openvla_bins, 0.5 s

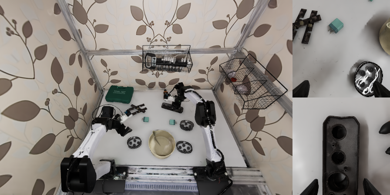R 232 76 1060, -29 54 79, 33 -72 61, 62. L -134 189 829, 52 24 82, 60 58 -55, 93. Camera 887, -4 -66 -75

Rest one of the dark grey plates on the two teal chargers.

128 128 128 128 128 128 172 128 128 128 128 128 128 255
